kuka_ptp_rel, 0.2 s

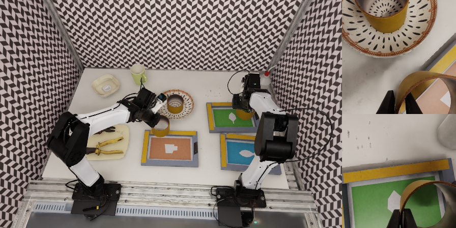R joints -4 99 69 -31 -1 1, 420 -336 101, 47 -4 -88, -8 -100 0, 4. L joints -35 94 61 -26 3 5, 328 68 95, 39 -35 -85, -65 -76 2, 11. Camera -191 -28 926, 55 3 -84, 4 -100 -1

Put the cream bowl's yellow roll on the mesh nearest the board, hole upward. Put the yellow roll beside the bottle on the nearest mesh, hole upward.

R: PTP_REL {A1 -0.03, A2 0.15, A3 -0.11, A4 -0.09, A5 -0.04, A6 -0.05}
R: GRIP(0.4)
L: PTP_REL {A1 -4.49, A2 0.76, A3 0.12, A4 0.66, A5 -0.80, A6 -1.06}
L: GRIP(4.2)
